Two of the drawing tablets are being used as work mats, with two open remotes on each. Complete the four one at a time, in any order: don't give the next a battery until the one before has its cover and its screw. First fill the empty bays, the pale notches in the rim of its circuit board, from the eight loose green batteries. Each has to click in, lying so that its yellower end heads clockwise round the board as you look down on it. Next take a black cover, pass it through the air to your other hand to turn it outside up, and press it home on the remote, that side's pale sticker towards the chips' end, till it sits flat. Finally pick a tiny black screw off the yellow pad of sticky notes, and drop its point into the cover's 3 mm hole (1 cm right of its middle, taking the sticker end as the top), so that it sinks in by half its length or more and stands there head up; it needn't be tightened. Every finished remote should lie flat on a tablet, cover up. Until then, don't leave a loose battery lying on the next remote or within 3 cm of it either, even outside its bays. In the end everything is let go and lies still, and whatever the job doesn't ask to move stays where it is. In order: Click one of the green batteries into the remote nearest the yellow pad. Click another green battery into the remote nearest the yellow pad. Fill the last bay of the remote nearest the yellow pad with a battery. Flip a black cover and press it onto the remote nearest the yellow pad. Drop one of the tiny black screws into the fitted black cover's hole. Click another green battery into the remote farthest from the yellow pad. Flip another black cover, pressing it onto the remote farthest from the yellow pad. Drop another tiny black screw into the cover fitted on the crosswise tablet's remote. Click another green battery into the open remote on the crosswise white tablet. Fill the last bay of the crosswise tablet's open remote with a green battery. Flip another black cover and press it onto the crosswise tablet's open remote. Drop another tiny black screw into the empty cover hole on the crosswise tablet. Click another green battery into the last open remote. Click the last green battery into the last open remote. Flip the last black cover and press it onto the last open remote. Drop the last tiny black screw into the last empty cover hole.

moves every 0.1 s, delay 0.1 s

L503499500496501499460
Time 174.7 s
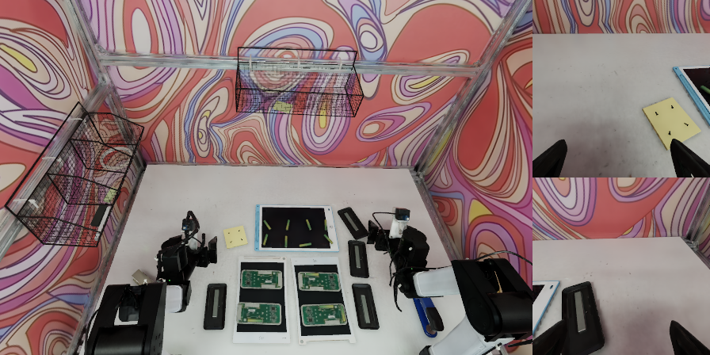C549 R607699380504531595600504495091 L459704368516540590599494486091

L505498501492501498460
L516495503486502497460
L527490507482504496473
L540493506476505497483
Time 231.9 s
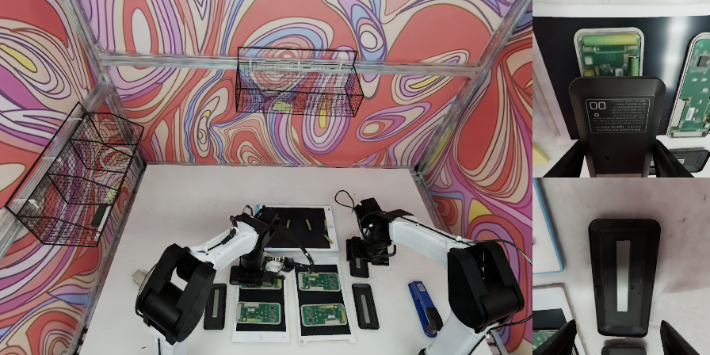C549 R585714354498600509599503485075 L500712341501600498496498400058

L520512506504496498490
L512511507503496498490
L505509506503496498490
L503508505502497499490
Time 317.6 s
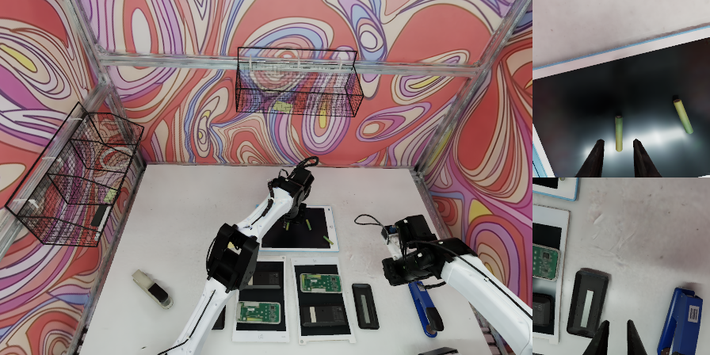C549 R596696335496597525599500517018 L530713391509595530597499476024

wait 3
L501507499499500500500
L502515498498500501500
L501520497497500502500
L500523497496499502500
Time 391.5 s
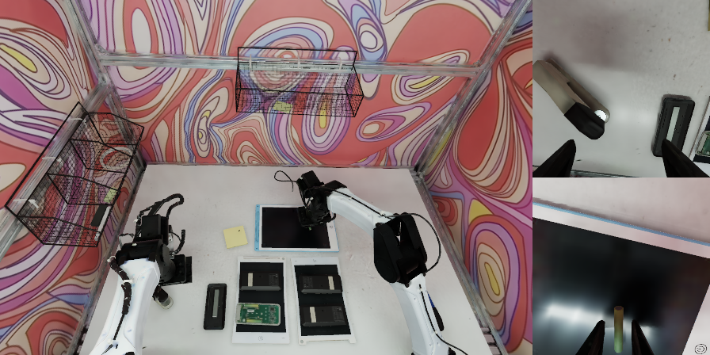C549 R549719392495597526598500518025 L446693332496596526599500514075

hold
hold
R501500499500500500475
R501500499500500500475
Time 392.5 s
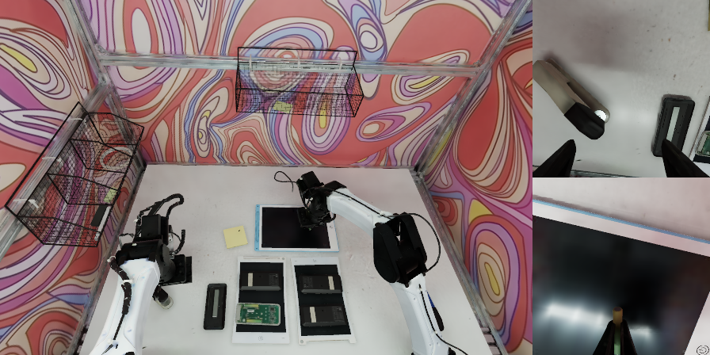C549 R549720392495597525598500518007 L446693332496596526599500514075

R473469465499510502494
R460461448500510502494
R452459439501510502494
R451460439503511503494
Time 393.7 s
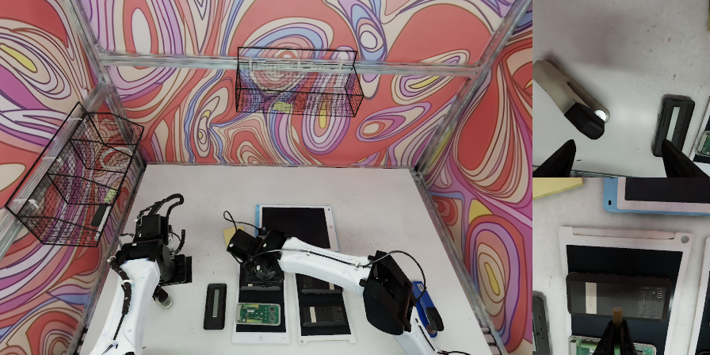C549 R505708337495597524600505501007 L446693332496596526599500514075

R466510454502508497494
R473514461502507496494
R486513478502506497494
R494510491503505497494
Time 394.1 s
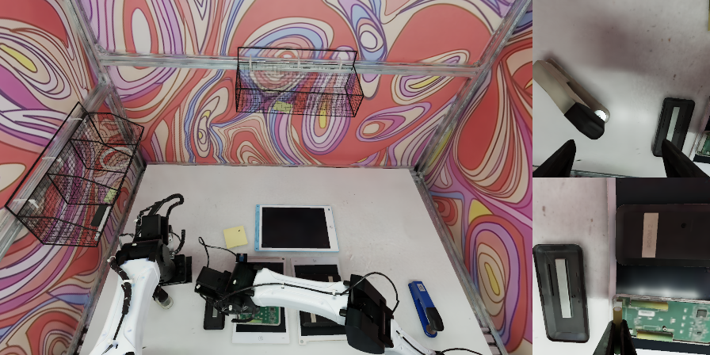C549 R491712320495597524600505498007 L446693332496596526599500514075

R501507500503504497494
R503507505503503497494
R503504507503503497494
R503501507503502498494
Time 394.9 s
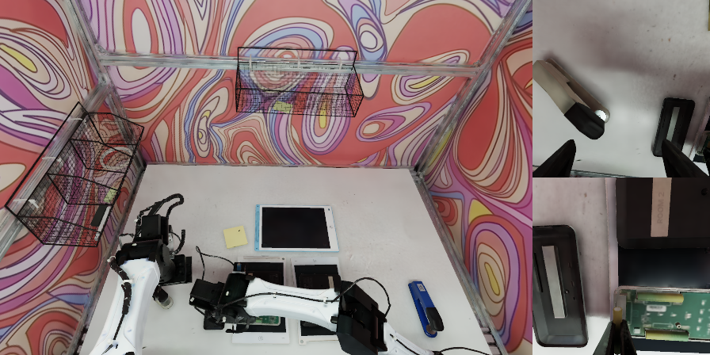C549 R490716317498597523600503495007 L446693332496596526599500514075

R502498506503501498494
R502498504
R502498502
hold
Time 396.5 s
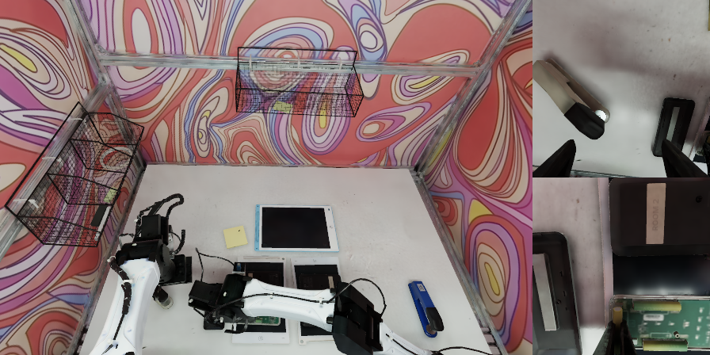C549 R491718318502597526600500494007 L446693332496596526599500514075

R509527493495500493494
R512532491494500492494
R517541488492500490494
R522550484490500487494
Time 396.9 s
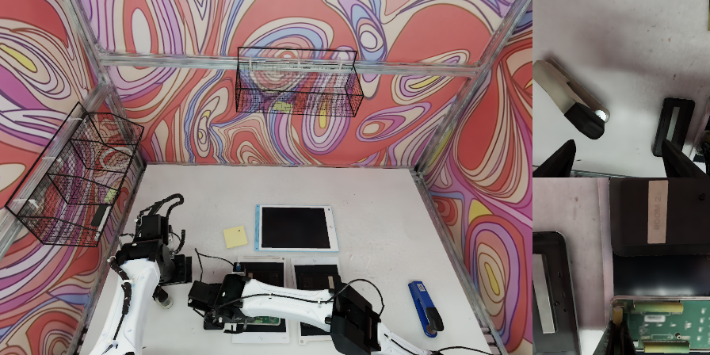C549 R491718318503597526600499494007 L446693332496596526599500514075

R528560481488500484494
R535570477486500481494
R535569478487500481494
R534564478487500482494
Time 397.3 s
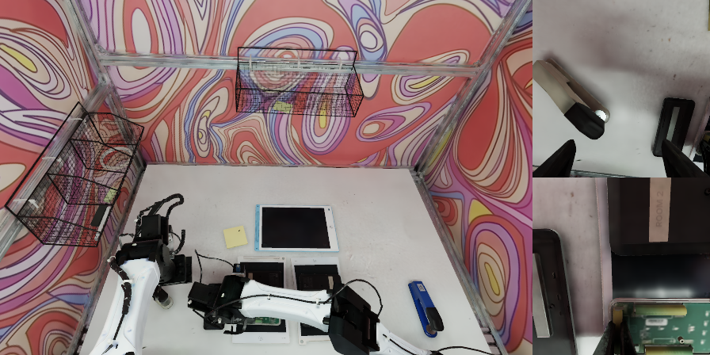C549 R491719318504597525600498494007 L446693332496596526599500514075

R533563478487500483494
R533564479487500482494
R533563479487500483494
R533563479487500483494
R534564478487500482494
R532563478487500483494
R522545485491500488494
R512527491495500493494
R507515495497500496494
R502503499499500499494
R502503498499500499514
R502502497499500500511
R502500497499500500509
R502499498
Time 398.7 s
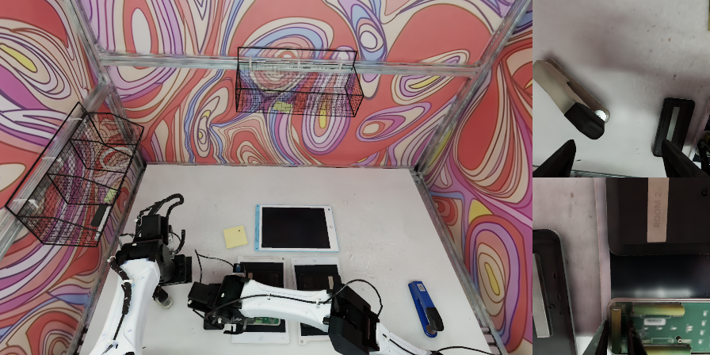C549 R491719318504597525600497494018 L446693332496596526599500514075

R502493498499500501500
R502488498499500502500
R501480498500500504500
R501472498500500505500
R500467498497496511540
R498461499494492517540
R497454503492488528540
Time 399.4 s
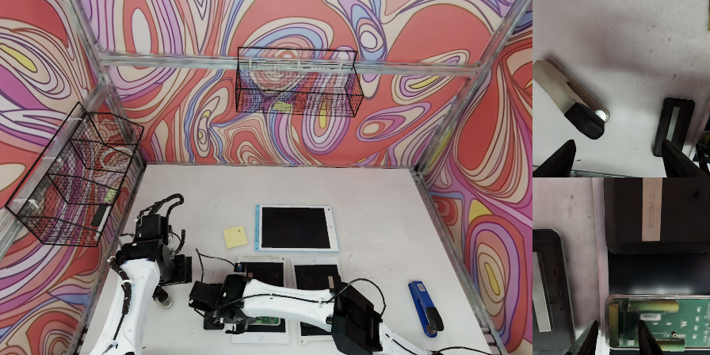C549 R493717318502597524600499495047 L446693332496596526599500514075

R491448508491485537524
R493443511494480544514 L511505495499499498500
R492439513498476548500 L522510490499498497500
R498436514505471551500 L540518482498500496500
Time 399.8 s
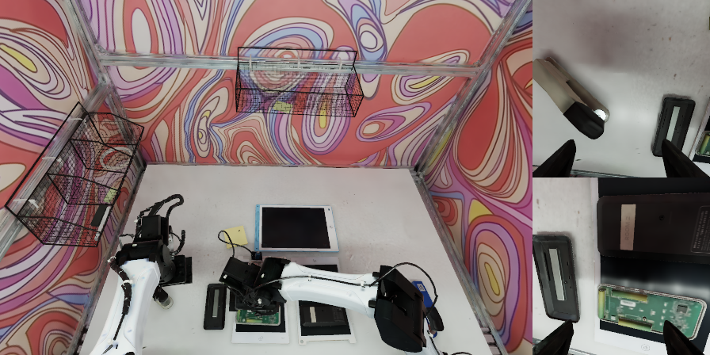C549 R500708321476596514597524502080 L447694331496597525599500514075

R503431515512468554500 L551522479498502495500
R513428516522465555500 L554527478498504495500
R520423518531463557500 L553531478497504495500
R525421518543463556500 L543531482498503496500
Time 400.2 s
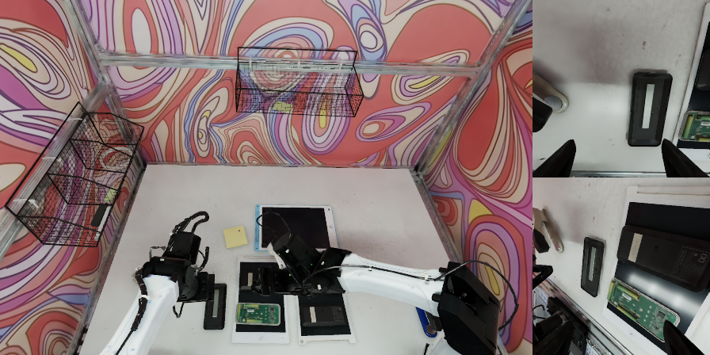C549 R511697328437577510577560522080 L463703322503598520600496505075

R528421517552463554500 L535530487498502497500
R530424513560464548500 L521524494
R532426509566466544500 L512520499499499498500
R532433506568470537500 L506511502
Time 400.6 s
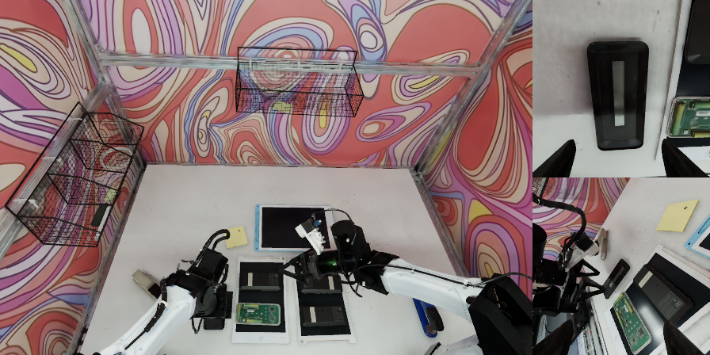C549 R525685339409540514540570560080 L473712316505599516600494500075

R532441502569473531500 L505505503
R525455497562477523500 L504502502
R519470493554481517500 L503502500
R511480487541484511500 L502502499
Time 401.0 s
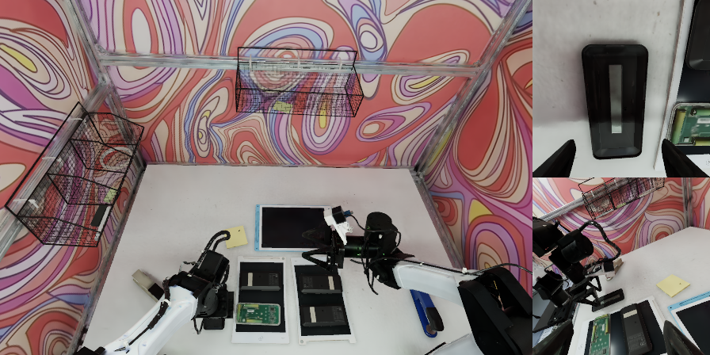C549 R535673347401509511513534593080 L473714317506598517600494501075

R506485484532487508500 L502502499
R503487484523490506500 L501502498
R502490485516492504500 L501502499
R502492486511494503500
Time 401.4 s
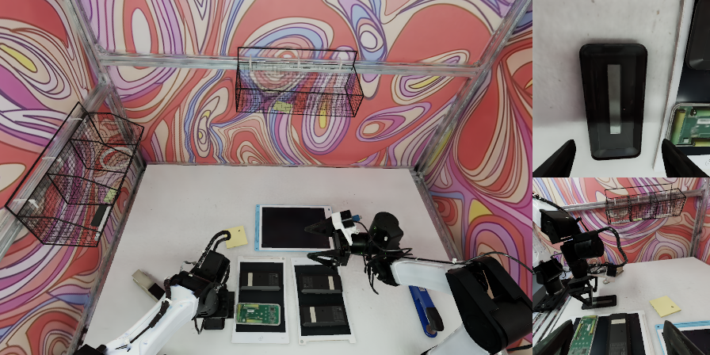C549 R537670346400501504504512599080 L474714317506598517600493501075

R502494487509495502500
R502494488507496502500
R502495489507496502500
R502495490506496501500
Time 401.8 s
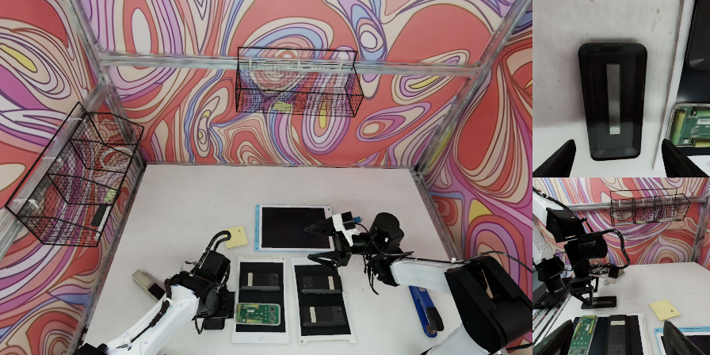C549 R537670345400500502502507600080 L474714317506598517600493501075

R502495493504497501500
R501496496503499501500
R501496498
R501496499
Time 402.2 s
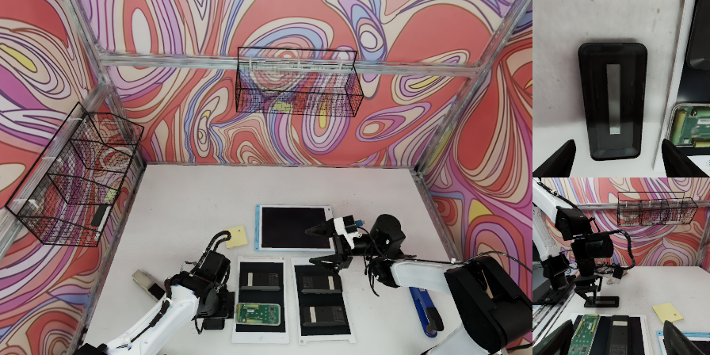C549 R537670343400499498498504600080 L474714317506598517600494501075

R500497500
hold
hold
hold
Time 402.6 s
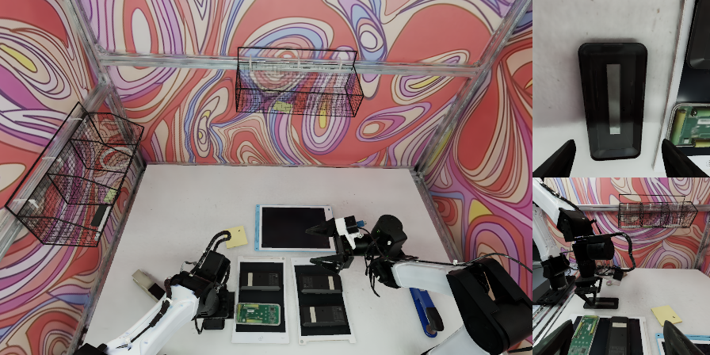C549 R537668343400498498498502600080 L474714317506598517600494501075

hold
L500507497496500502500
L500515494491500504500
L499519493489500505500
L498516495490500505500
L499508500494499502500
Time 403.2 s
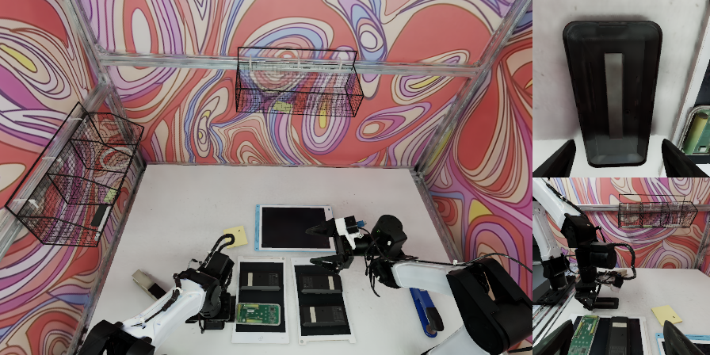C549 R537668343400498498498502600080 L474720314502600506600498501075

L500502502497499501500
L502498505
L501497505
L501497505
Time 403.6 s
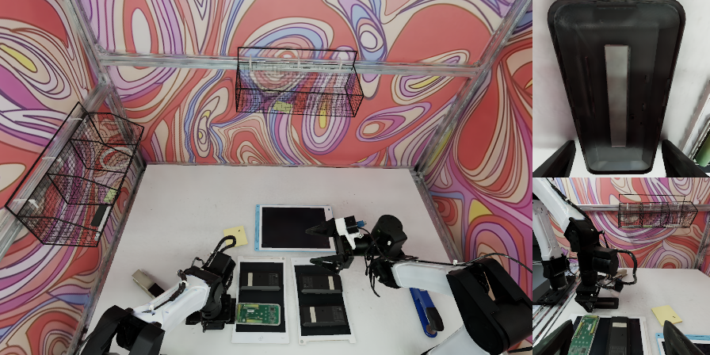C549 R537668343400498498498502600080 L473722314500600502600500501075

L501497505
L501497505
L501497504
L501498503
L501498502
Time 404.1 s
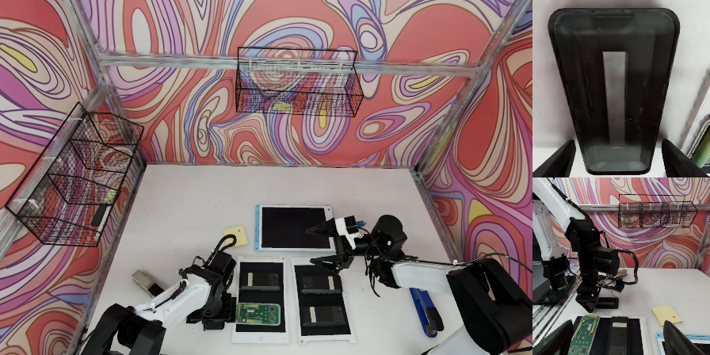C549 R537668343400498498498502600080 L474721314500600502600500501075

hold
hold
hold
hold
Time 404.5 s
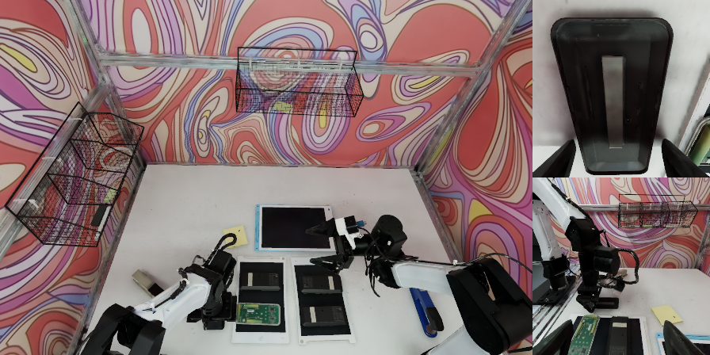C549 R537668343400498498498502600080 L474721315500600503600500501075

hold
L499500499500500500460
L499500499500500500460
L499500499500500500460
L499500499500501500460
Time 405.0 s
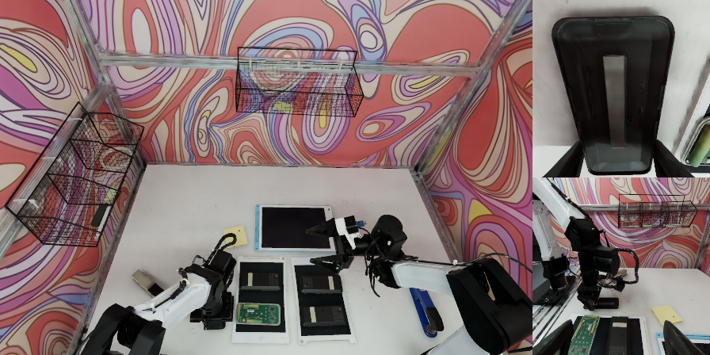C549 R537668343400498499498502600080 L474721315500600503600500502058

L500500499500501500460
L503484501501504499490
L506469503501507498490
L527445517513513478490
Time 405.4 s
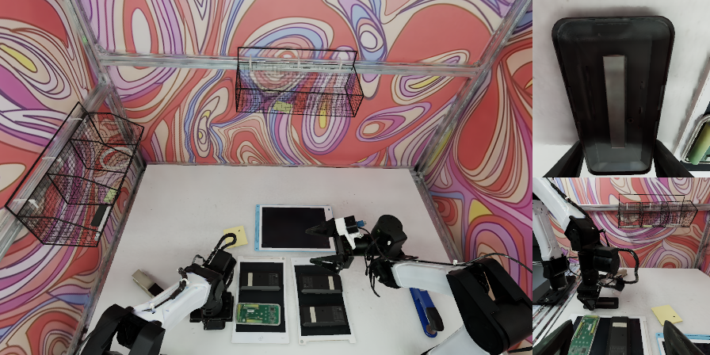C549 R537668343400498499499502600080 L474719315501600502600499501058

L547430528524517460490
L553429531533523451490
L554433534538528451490
L553443535542531456490
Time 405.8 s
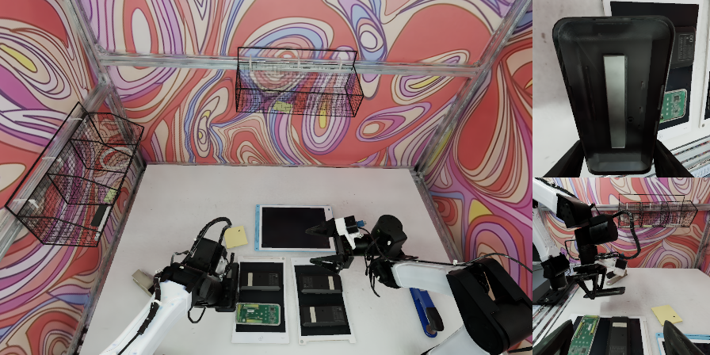C549 R537668343400498499499502600080 L484700322536591523593467485058

L551450532544533460490
L548454528544532465490
L544452528545530469490
L541455525544528473490
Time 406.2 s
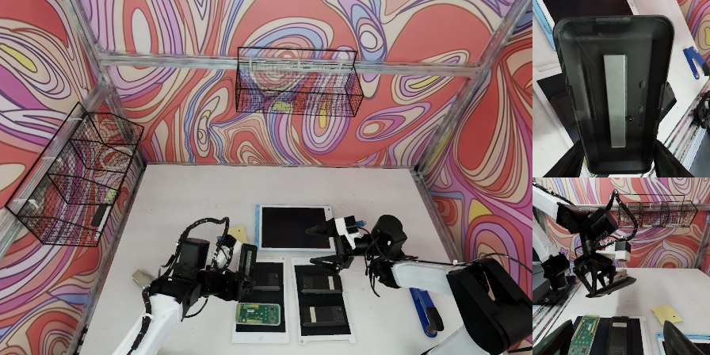C549 R537668343400498499499502600080 L496691330572560534568446450058

L537458522543526476490
L534461518542525479490
L532461514542524480490
L532462510542523482490
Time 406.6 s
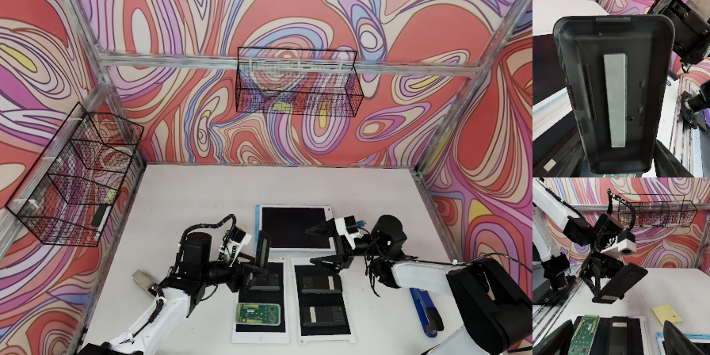C549 R537669343400498499499502600080 L506686337589533531544452424058

L532464506542523483490
L533467505541522485490
L534470505540522486490
L535473506536520487490
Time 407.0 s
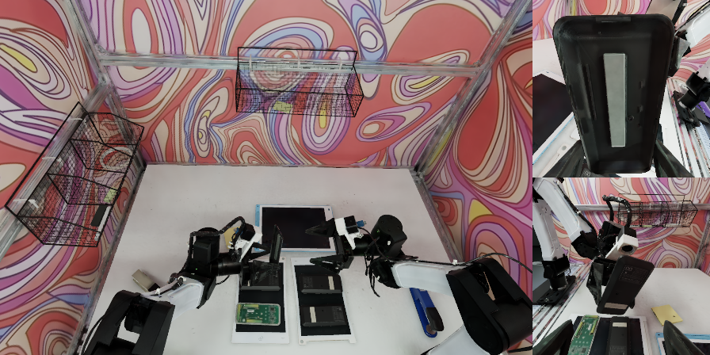C549 R537669343400498499499502600080 L515683341597513518522469408058

L534475507534518488490
L529478503527512491490
L524480500521508493490
L515482497516505495490
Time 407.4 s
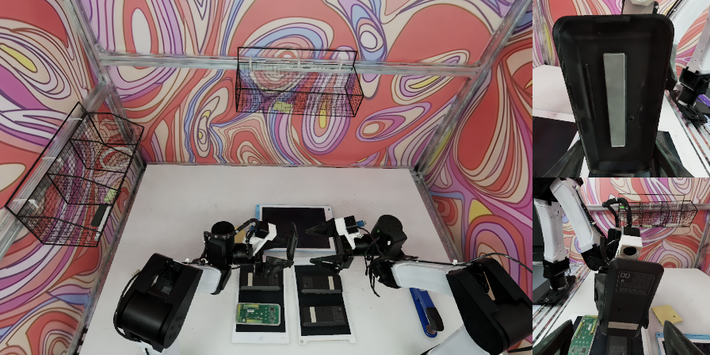C549 R537669343400498499499502600080 L526681344600503505505487401058

L508486499512503496490
L503491500510501497490
L502492500508501497490
L502493500508501497490
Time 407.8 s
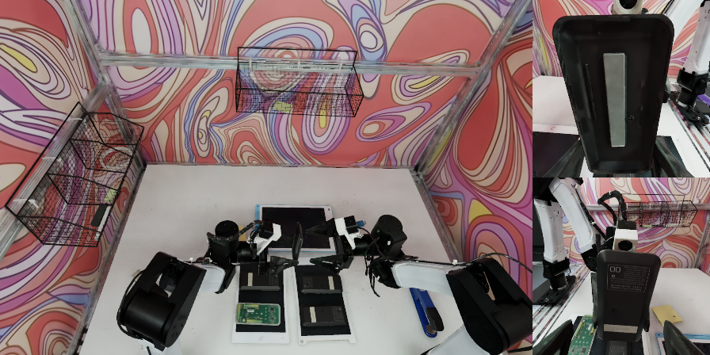C549 R537669343400498499499502600080 L528679343600500502502493400058

L502494500507501498490
L502494500506501498490
L502494499505501498490
L501496499504501499490
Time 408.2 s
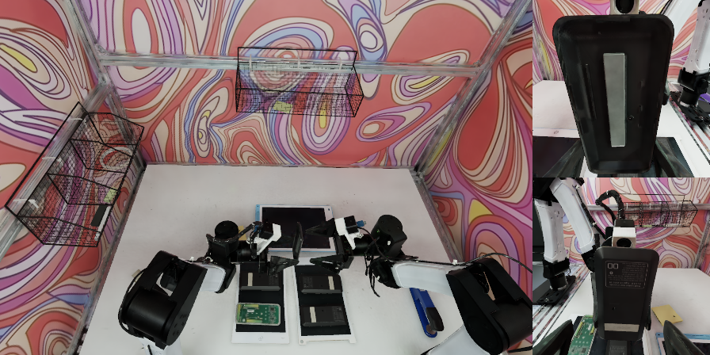C549 R537669343400498499499502600080 L528678344600499502502497400058

hold
hold
hold
hold
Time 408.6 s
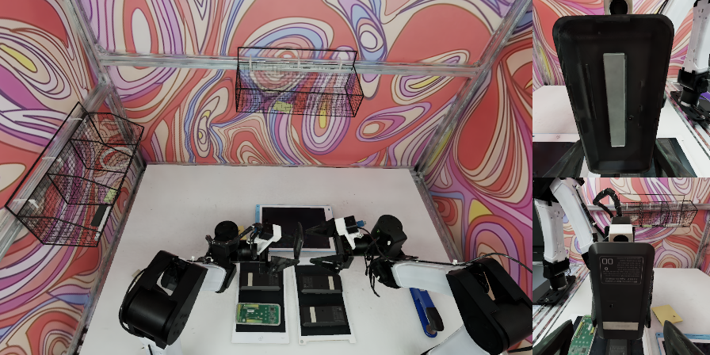C549 R537669343400498499499502600080 L529677343600498501501500400058

R493499501
R486498501
R480497502
R477495502
R482492504
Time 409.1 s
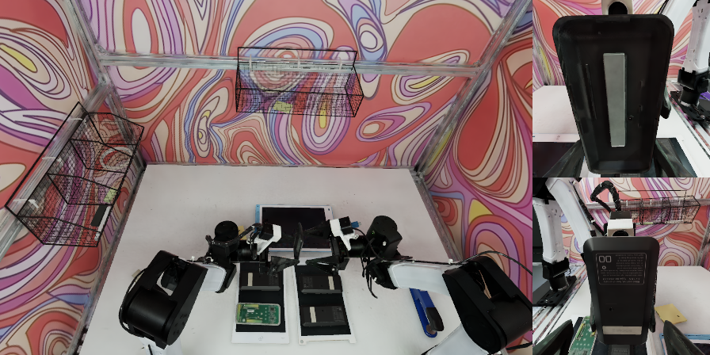C549 R534670342400499498498505600080 L529677343600498501501500400058

R487492505502502501500
R492493504502502501500
R495492504503501501500
R496492503503500501500
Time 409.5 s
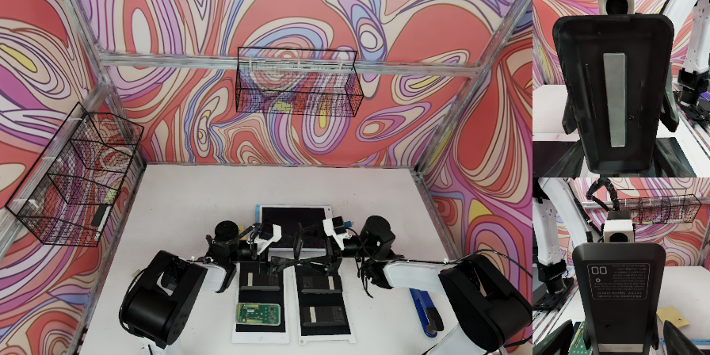C549 R530670343400499500500505600080 L529677343600498501501500400058

R496492503503500501500
R496492502503500502500
R497492502503500502500
R497493501503499501500
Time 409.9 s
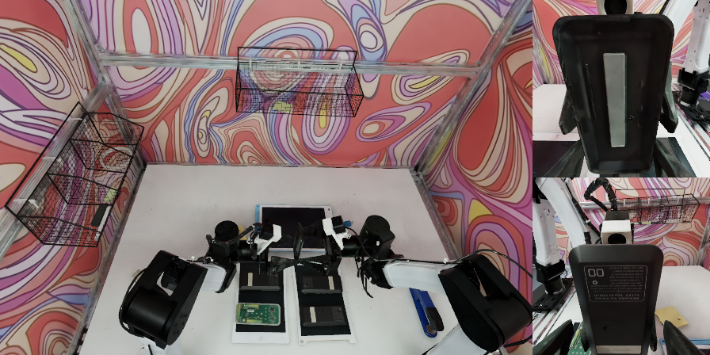C549 R530670343400499500500505600080 L529677343600498501501499400058

R498493501503499501500
R499495500
hold
R500501498
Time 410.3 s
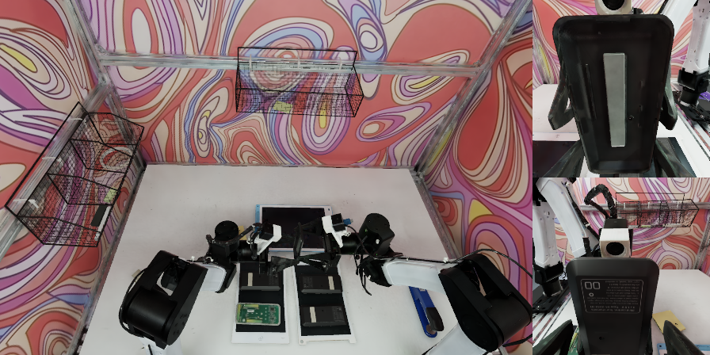C549 R529668344400498500500503600080 L529677343600498501501499400058

hold
hold
R501500499500500500460
R501500499500500500460
R500500500500501500460
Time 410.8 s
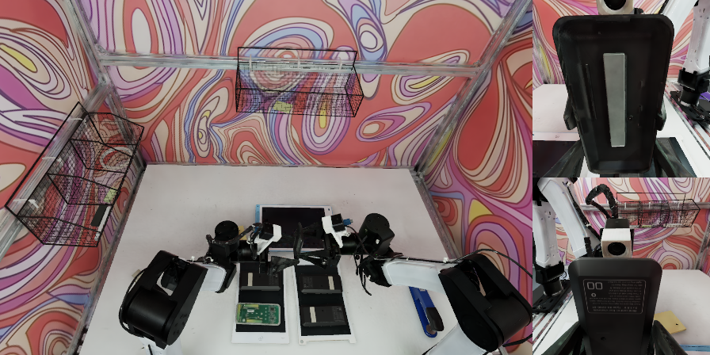C549 R529668343400498499499503600060 L529677343600498501501499400058

R501500500500501500460
R501500500500501500460
R501501500500501500460
L500500499500500500522
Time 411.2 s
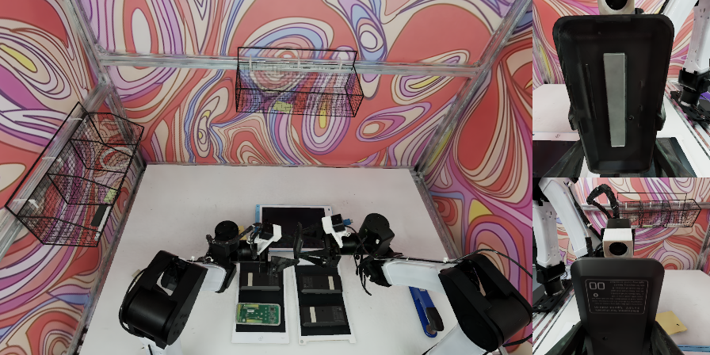C549 R529668343400498499499503600058 L529677343600498502501499400058

L500500499500500500522
L497500500500500500520
R501499500 L494500500
R500500498498501498490 L485500499
